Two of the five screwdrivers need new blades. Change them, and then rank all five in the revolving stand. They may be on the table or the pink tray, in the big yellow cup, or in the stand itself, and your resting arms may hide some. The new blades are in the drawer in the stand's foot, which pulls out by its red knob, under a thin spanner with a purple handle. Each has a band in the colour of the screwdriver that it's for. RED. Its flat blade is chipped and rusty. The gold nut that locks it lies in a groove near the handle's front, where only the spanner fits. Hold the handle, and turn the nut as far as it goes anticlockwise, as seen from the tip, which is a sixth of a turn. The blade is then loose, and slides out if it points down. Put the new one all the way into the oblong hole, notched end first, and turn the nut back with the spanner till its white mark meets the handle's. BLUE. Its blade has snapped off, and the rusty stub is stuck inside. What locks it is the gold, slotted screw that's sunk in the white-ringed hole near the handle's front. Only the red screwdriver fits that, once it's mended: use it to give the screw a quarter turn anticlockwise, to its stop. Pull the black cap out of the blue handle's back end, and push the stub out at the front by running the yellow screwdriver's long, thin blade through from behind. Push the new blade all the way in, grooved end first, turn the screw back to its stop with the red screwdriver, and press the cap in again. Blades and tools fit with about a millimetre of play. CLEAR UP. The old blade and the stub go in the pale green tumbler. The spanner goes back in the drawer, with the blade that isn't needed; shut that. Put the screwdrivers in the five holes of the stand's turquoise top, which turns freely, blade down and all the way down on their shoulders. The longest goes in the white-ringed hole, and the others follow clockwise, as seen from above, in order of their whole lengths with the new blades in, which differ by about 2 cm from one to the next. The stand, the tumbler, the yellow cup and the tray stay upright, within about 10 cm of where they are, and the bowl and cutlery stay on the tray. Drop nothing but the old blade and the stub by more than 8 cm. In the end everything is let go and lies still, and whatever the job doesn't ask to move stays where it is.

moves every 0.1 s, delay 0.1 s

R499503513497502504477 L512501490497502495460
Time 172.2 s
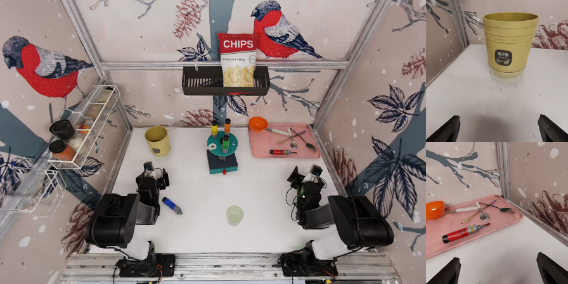C550 R606694372536516592592510462083 L430700374480529594598502520083

R498505526494504507477 L524503481495503491460
R497506537491507510487 L533502473493505487470
R496509540489509512500 L535504473492504484491
R497518536486511513500 L534510472489502483495
R500523531484511512500 L532516473487501484500
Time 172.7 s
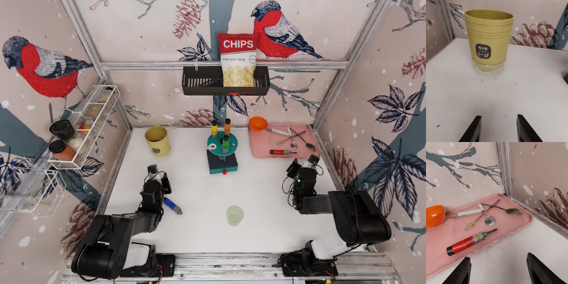C550 R605692384538524589589517458060 L442698368492533594599491511036

R499524529484513511500 L533518475486501484500
R498522528484514511500 L533518478486500484500
R497519526485514510500 L532515482487500485500
R497518523485515508500 L534508489489500485500
R497518520485516507500 L536500496491499484500
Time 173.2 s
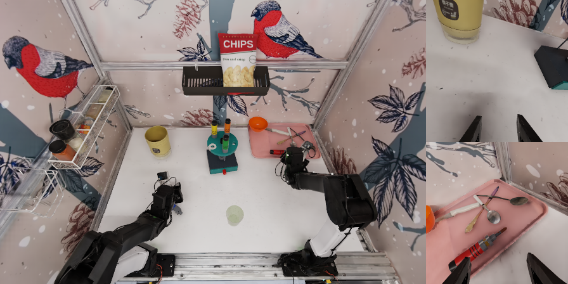C550 R602697400544544578579522443060 L460705357508550586596473506036

R496518519485516506500 L539496499493499483500
R496517515486517505500 L541498502493499484500
R496516512486518503500 L541499504492499484500
R496515510486518502500 L542498507493499484500
R499512502488514500500 L530494507496498487500
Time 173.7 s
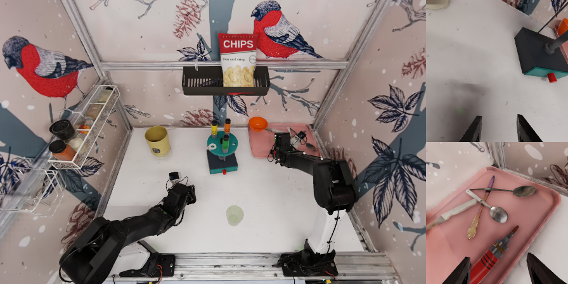C550 R598701412551558563566520428060 L477706357521557579590457507036

R499511498488515499500 L532494508496500487500
R499510497488516497500 L537494511496501486500
R496508504489517497500 L547494514495503484500
R497508499490514496500 L539492512497502486500
R499508493489515494500 L539490514498502486500
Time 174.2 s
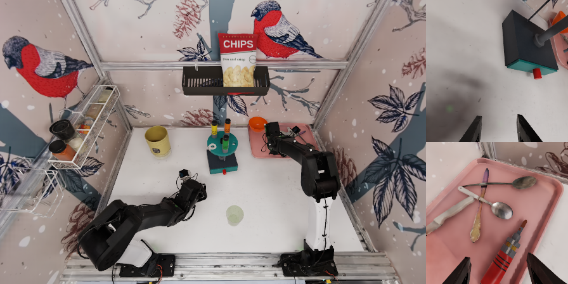C550 R595702418558565549554515417060 L489709359530561573584447510036

R500507490489516492500 L541489516498502485500
R498505494489517491500 L549491519497503484500
R499505490490513491500 L539490515498502487500
R502512488490511491500 L539490516498503487500
R506516488490509491500 L538490518498503487500
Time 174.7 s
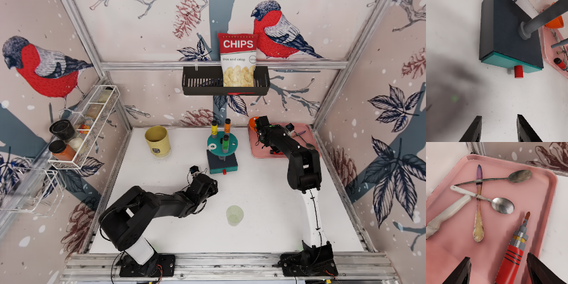C550 R592704420565567537542509410060 L501709363539561569578438511036

R506518494493508492500 L541491519497503487500
R504517496494506492500 L538492516498503488500
R504511493494504492500 L528491511499502491500
R504503494496503493500 L520493512500501492500
R503499493497502493500 L515495514500501494500
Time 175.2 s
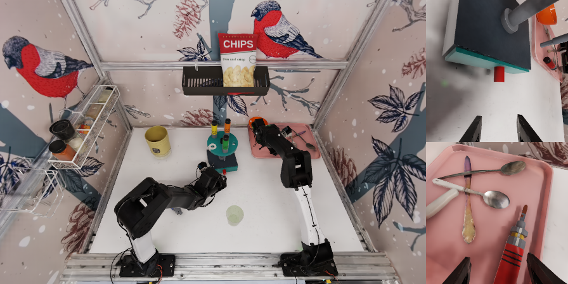C550 R592711421569567528536503407060 L512710369547560565571431513036

R503497494498501494500 L514496516501501494500
R503499495498501494500 L513495516501501495500
R503499495497501494500 L510494516501500495500
R502500495497500495500 L509493516502500495500
R502501497498500496500 L508494516502500495500
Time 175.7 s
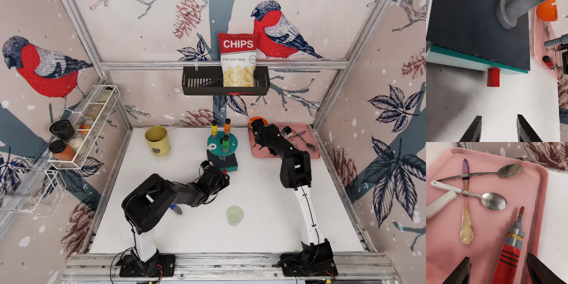C550 R593710420572564527535500406060 L516711372550560563569429513036

R502501498 L508495515502500496500
R502502499 L507494514502499496500
R501503499 L507492512502499496500
R500503499 L505491510502499496500
R500503499 L504491509502499497500
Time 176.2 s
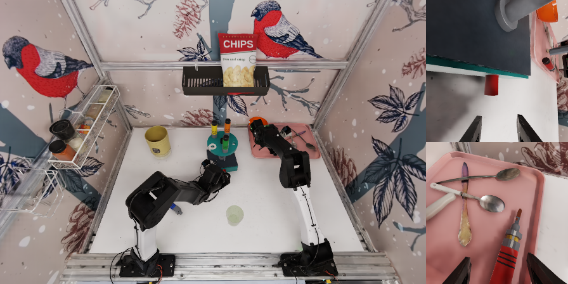C550 R593709419573563526535499406060 L517712373551559563568428513036

R500502499 L504492509502499497500
R500502499 L504492508502499497500
L503493507502500498500
L502496504
L501499502
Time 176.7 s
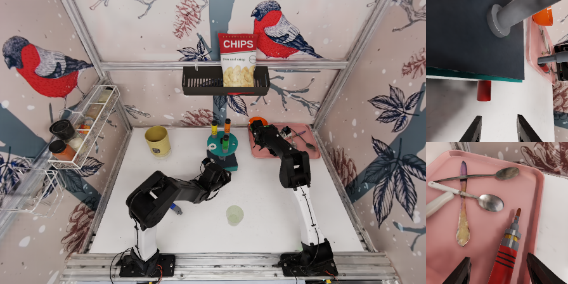C550 R593710419573563526535498406060 L518710375551557564566426513036

hold
hold
hold
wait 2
L498505505500502500500
L497510509500503500500
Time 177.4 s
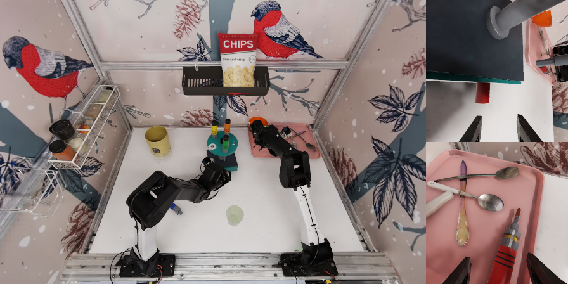C550 R593710419573563526535498406060 L518711376552557564566426512036

L497510510500503501500
L499508509501503501500
L502503508502503500500
L502502509502503500500
L500501507
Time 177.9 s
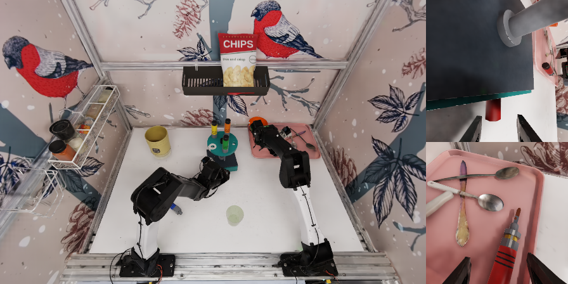C550 R593710419573563526535498406060 L517715380553557562566426512036

L500502506
L500502506
L500504507
L499505507
L499503505
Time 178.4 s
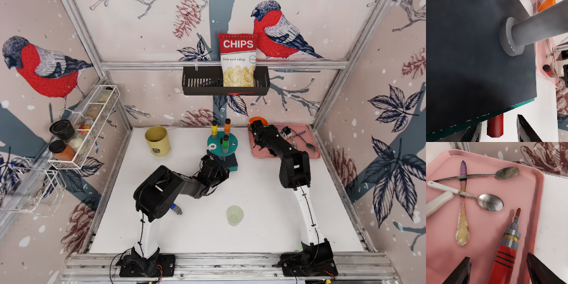C550 R593710419573563526535498406060 L516716383553557562566426511035

L500501502
hold
hold
L501499500501501500495
L501499500501501500495
L500499500500501500494
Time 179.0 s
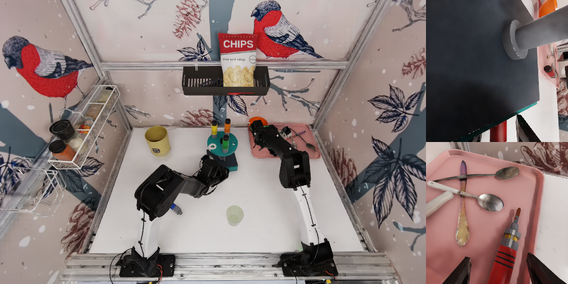C550 R593710419573563526535498406060 L516716383554557562566426511032

L500500500500500501494
L500500500500500501494
L500500500500500501494
L499501500500500500494
L499501499499500500494
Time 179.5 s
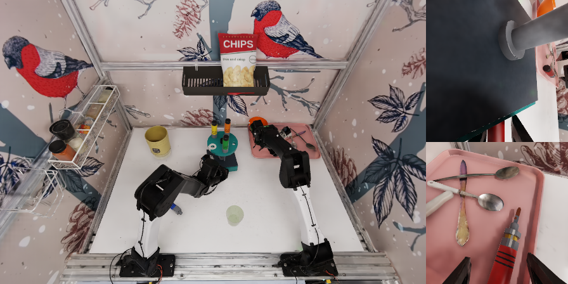C550 R593710419573563526535498406060 L516716383554557562567426510021

L500500500500500500494
L501500500500500500494
L501499500500500500494
L501498500501500499494
L501499500500500500495
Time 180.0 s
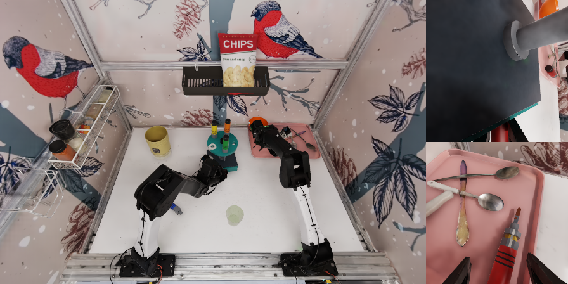C550 R593710419573563526535498406060 L516717383554558562567426511016

L501499500500500500495
L501498500501500499507
hold
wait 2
L503499488
L505499475
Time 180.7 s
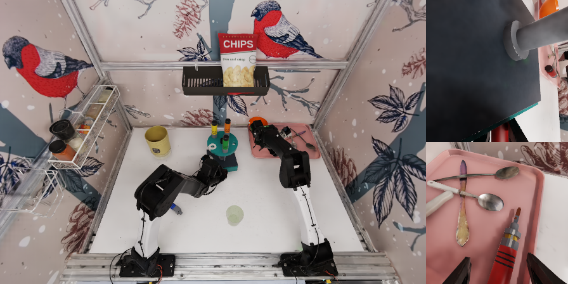C550 R593710419573563526535498406060 L516717383554557562567426511016

L506500464
L507500456
L506500457
L505499461
L504499468
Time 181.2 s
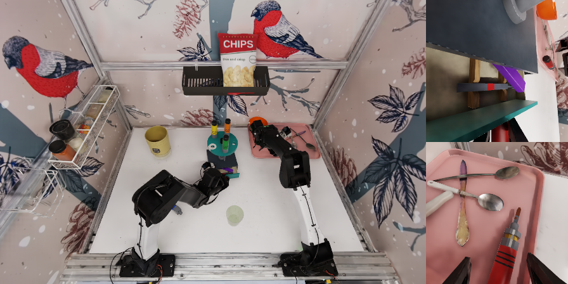C550 R593710419573563526535498406060 L518717371553556563566426510016

L503499473
L502499477
L502499478
L502499480
L501499482
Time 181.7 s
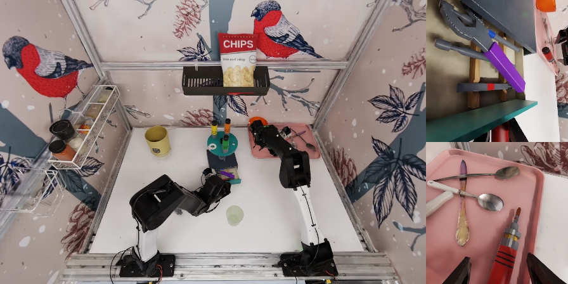C550 R593710419573563526535498406060 L519717364553556563566426510016

L501499483
L501499483
L501499483
L501499485
L500499488
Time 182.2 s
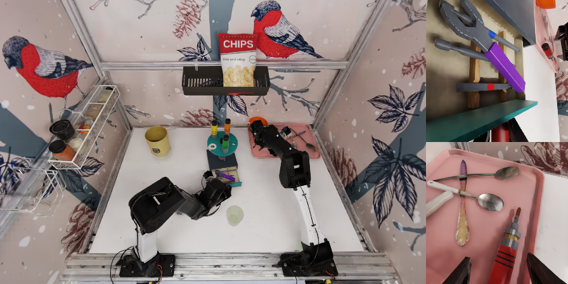C550 R593710419573563526535498406060 L520717361553556564566426510016

L500499490
L500499490
L500499491
L500499491
L500499493
L499499496499500501519
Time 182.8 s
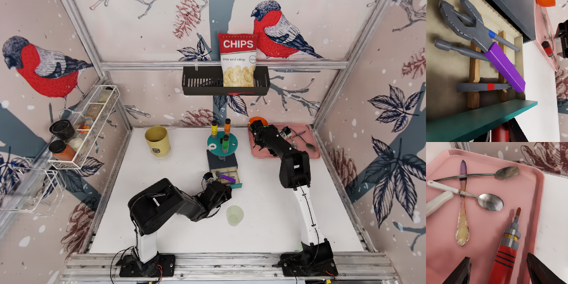C550 R593710419573563526535498406060 L520717359553556563566426510016

L499499498499500501519
L499500499499500501512
L496504501
L496506501
L497505501
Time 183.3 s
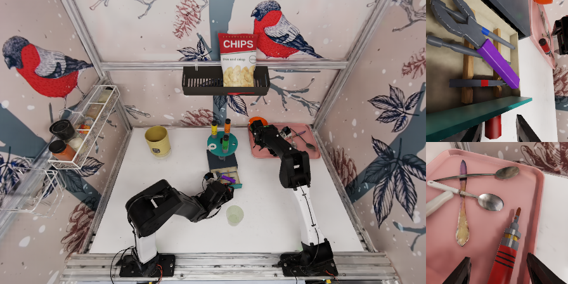C550 R593710419573563526535498406060 L520715358554556562566426509034

L498503501
L499503501
L499502501
L500502501
hold
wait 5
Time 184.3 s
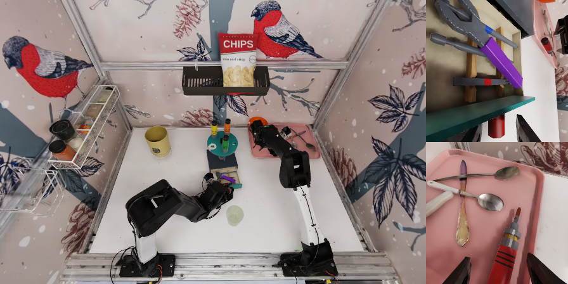C550 R593710419573563526535498406060 L520716357554557562567426509034

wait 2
L500498501
L500498501
R503506502501501501500 L500484499
R505511504 L500470497
R505514504 L490464488502504502492
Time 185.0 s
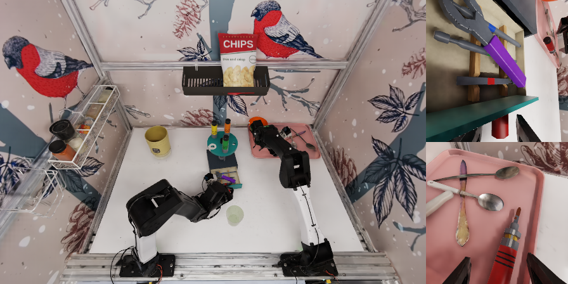C550 R593711419573563526535498406060 L519716357553559561568428511034

R502516504501501501500 L482460480504508504492
R503517503 L480473478503509505495
R503517502 L475485472503513508500
R503519501 L470499467501515513500
R503520501 L467504464500516514500
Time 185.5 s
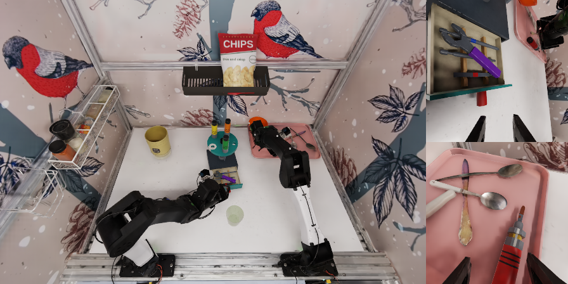C550 R593712420573563528535501406060 L513703350557557559571429501027

R504520502 L468500463502518514500
R504521504 L468499462502520514500
R504521504 L472503465501518514500
R504522505 L475505466501520515500
R504520506 L477508467501523517500
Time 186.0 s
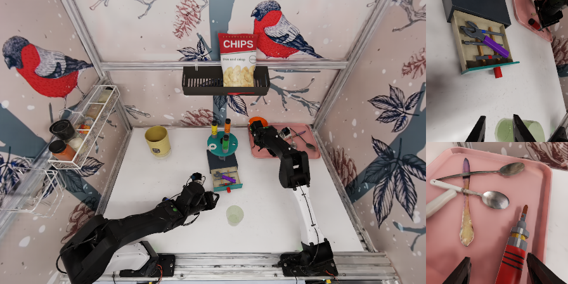C550 R593713421572563528535502406060 L502699340560562552577439484027

R504521505 L478510469501525519500
R504522503 L481509470502527519500
R504522500496501500500 L488506474502528519500
R504522499496501500500 L492499478504528517500
R504522499496501500500 L497493483505528516500
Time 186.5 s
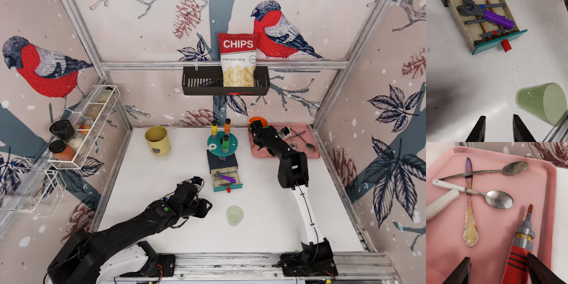C550 R592713423572563528534503406060 L495701333557573538582455464027

R504522499496501500500 L497494485504528516500
R504522499496501500500 L500495487504528516500
R504522499497501500500 L501496488503528516500
R504521498497501500500 L503495489503527516500
R503521498497501500500 L505493490503527516500
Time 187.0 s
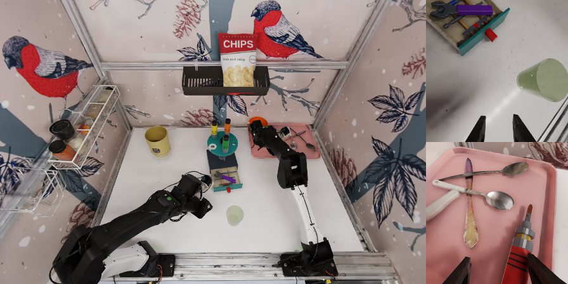C550 R593714423573562528534502406060 L496698332551582525572474436027

R502520498497501501500 L506492492503527516500
R502519498497500502500 L507492492504528516500
R500518498497500503500 L506493494504527517500
R499518498497500504500 L506492496504527517500
R499516498498500504500 L506492499504526518500
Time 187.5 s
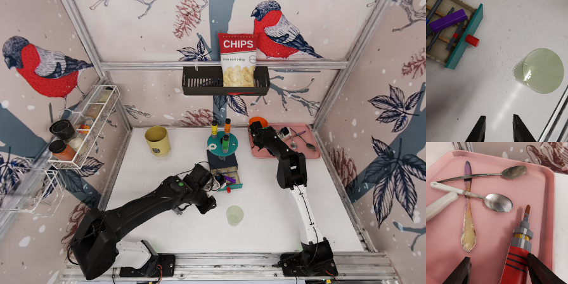C550 R594714423575560528534500406060 L501694333544589515555488417027

R499516498498500504500 L506492500504526518500
R499516498498500504500 L506493501503526518500
R498515499498500505500 L506493503503526518500
R498514499499500505500 L506493505503526518500
R498514500499500505500 L507494506503526519500
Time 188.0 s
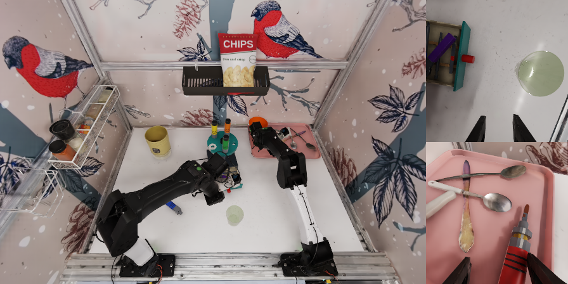C550 R594715423576559527534499406060 L507690338530595510529501404027

R497514500499500505500 L507495509503526519500
R497513500499500505500 L507498512503526519500
R497513500499500505500 L505503518502526520500
R497513500499500505500 L504507523502525520500
R497513500499500505500 L503512526501524519500
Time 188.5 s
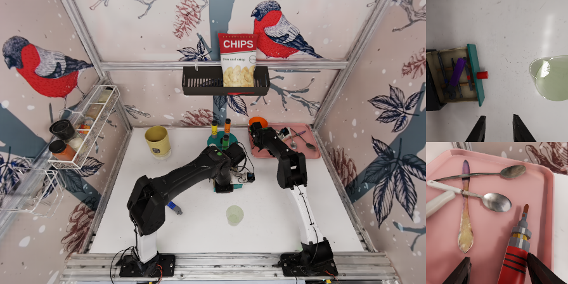C550 R594715423576559527534499406060 L516689349514598511497511401027

R497513500499500505500 L500516527501522518500
R497513500499500505500 L498516524500520516500
R497512500499500505500 L498516526500518515500
R497513500499500505500 L498514526500517514500
R497512500499500505500 L498513523500516513500
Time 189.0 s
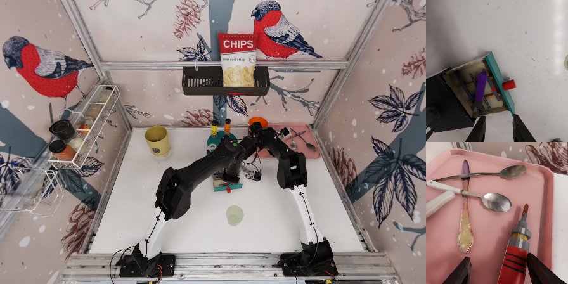C550 R594715423576559527534499406060 L522696364502599514473514405027

R496512500499500505500 L495512515498513513500
R496512500499500505500 L492513507497510511500
R496512500499500505500 L491513502497508509500
R496512500499500505500 L490513498496506508500
R496512500499500505500 L492511498497505507500
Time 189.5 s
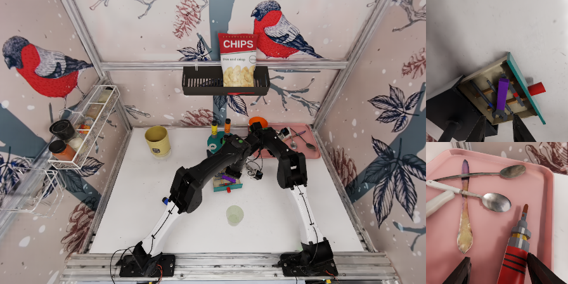C550 R595715423576559526534498406060 L524701370496599516461513409027

R496512501500500505500 L494511499497504506500
R496512501500500505500 L494511499497503505500
R496512501500500505500 L495510499497503505500
R496512501500500505500 L495510499498503504500
R496512501500500505500 L495508499498502504500
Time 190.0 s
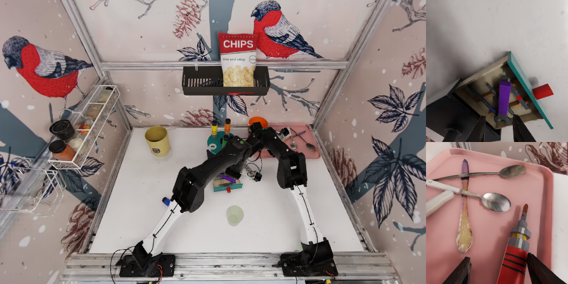C550 R595715422576559526534498406060 L524704372494599516458512410027

R496512501500500505460 L494506497497502504500
R496512501500500505460 L494505496497501504500
R494512502500500506460 L494505495497501504500
R492512500499499506476 L493503494497501504500
R491515498497499506484 L494502494497501503500
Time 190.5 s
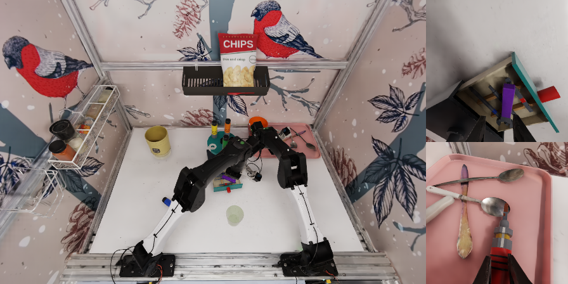C550 R596713424577558528532503405000 L524705373494598517457512411027

R492519494494498505500 L494502495497501503500
R493519493494498505500 L496502496498500502500
R493518494494498505500 L497502497
R493519493494498505500 L498501499
R493519493494498505500
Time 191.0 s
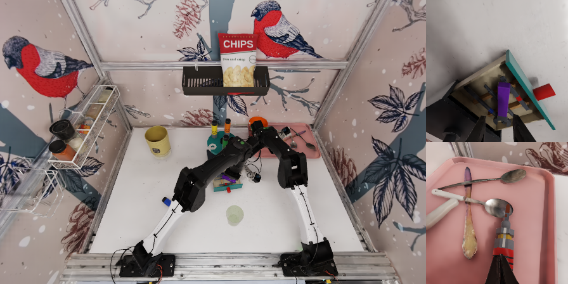C550 R596713424577558528532504405000 L523705372492599515456510411027

R493519493494498505500
R493519493493498505500
R493519493493498505500
R493519493493498505500
R493518493493498505500
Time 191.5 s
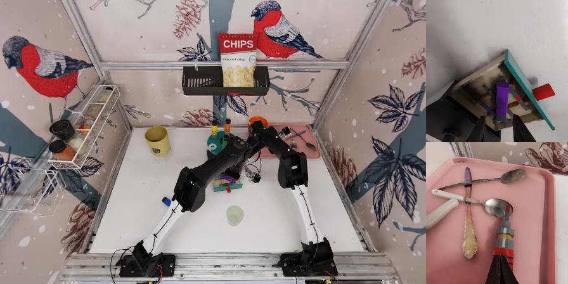C550 R596713424576558529532504405000 L523706371491599514456509411027

R493519493493498505500
R493519493493498505500 L501498500
R493518494493498505500 L501498500
R493519493493498505500 L501498500
R493518494493498505500 L501498501
R493519494493498505500 L501497501
R500500500500500500500 L500500500500500500500
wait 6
R500501498
R500502498
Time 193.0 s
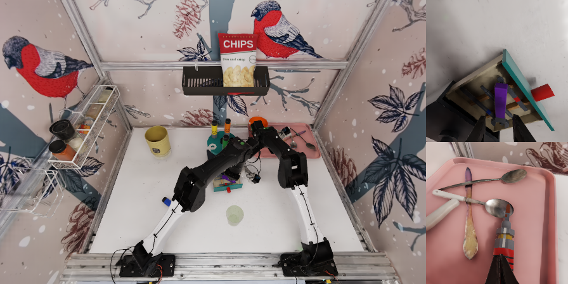C550 R596713425576558529532505406000 L522706371491599514456508411027

R500502498
R500502497
R500502496
R500502495497500500500
R500502495496500500500
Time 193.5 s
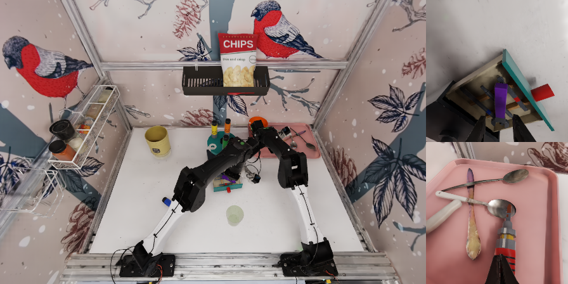C550 R595713426576557530532507406000 L522706371491599514456508411027

R500502495496500499500
R500502495496500499500
R500501495497500499500
R500502495497500499500
R500498494497500499500
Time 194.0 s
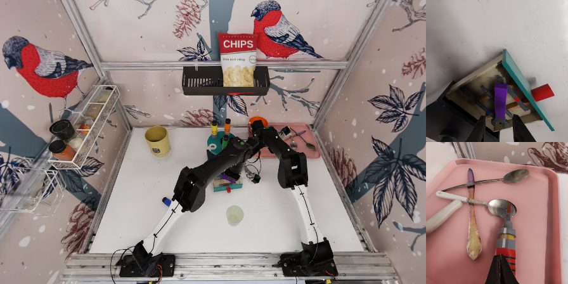C550 R595713426576557530532507406000 L522706371491599514456508411027

R500495494497500499500
R500492493496498500540
R500489493496497500540
R500489494494493500540
R500489498494490500523
R499479507499487500515
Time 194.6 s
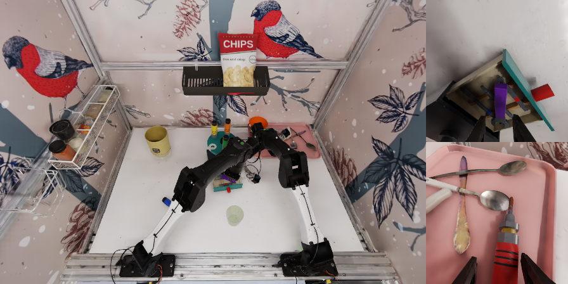C550 R595720422574562527537496407058 L522706371491599514456508411027

R499465512502486500500
R500465511501485499500
R499465511501484498500
R498465510502488497500
R497465510503492496500
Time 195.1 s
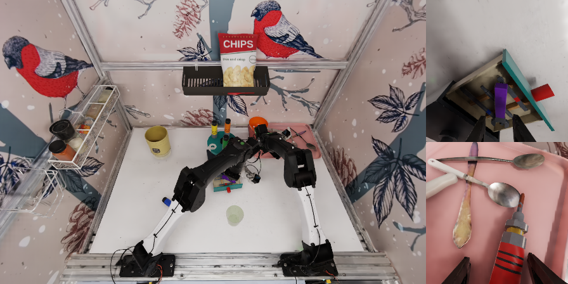C550 R596720422566566535550495414062 L522706371491599514456508411027

R497465509504495496500
R497465507504497496500
R497466507504497497500
R497466506505498497500
R499467506505498497500
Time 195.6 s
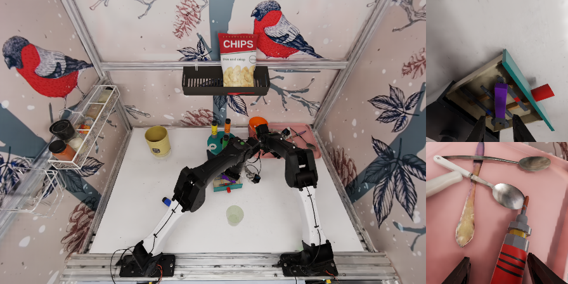C550 R596719423565567536554493416062 L522706371491599514456508411027

R501468506506500497500
R501470506507501497500
R502474505507502497500
R502481504505502497500
R502489503504502497500
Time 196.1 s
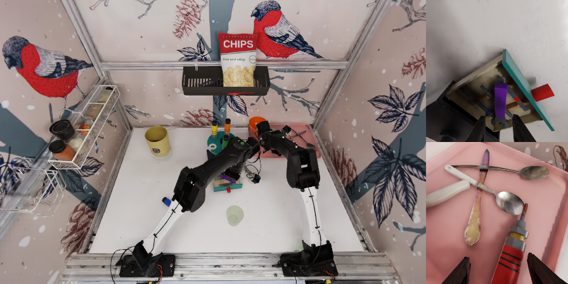C550 R595713424565565539555495417062 L522706371491599514456508411027

R501495502502502498500
hold
hold
R501504500
R501506499
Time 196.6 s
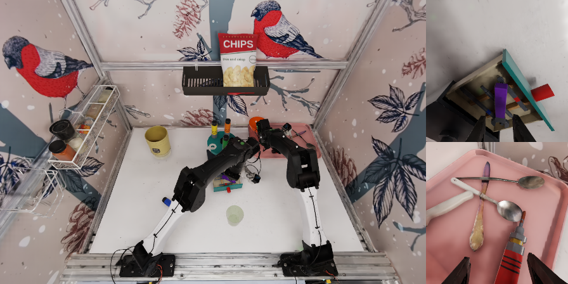C550 R596710425567563540554496416062 L522706371491599514456508411027

R500506499
R500506499
R500506499
R500505499
R500505499
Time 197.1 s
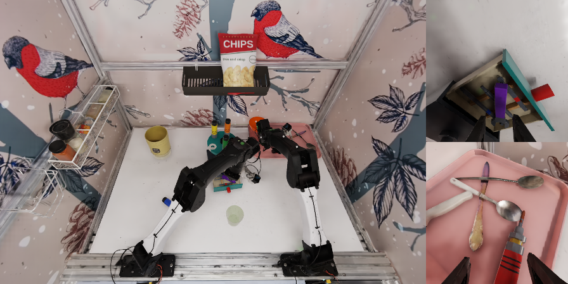C550 R596710425567563539553496415062 L522706371491599514456508411027

R499506496498504502486
R499508493497509504486
R499509491497513506493
R500515485495515506500
R500522482493511505500
